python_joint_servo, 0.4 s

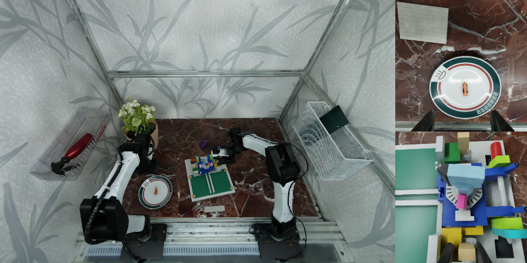R joints 20 120 84 -48 -40 -78, 348 -62 62, -14 64 -76, 98 18 -3, 24. L joints -2 77 64 -69 -1 -3, 245 297 153, 14 0 -99, 1 -100 0, 59. Camera -125 54 902, 64 0 -77, 0 -100 -1
right.servo_j([0.350, 2.097, 1.472, -0.832, -0.706, -1.363])
right.gripper.move(0.024)
left.servo_j([-0.029, 1.344, 1.126, -1.202, -0.026, -0.046])
left.gripper.move(0.059)

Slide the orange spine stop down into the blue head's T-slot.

right.servo_j([0.350, 2.093, 1.480, -0.835, -0.712, -1.359])
left.gripper.move(0.060)
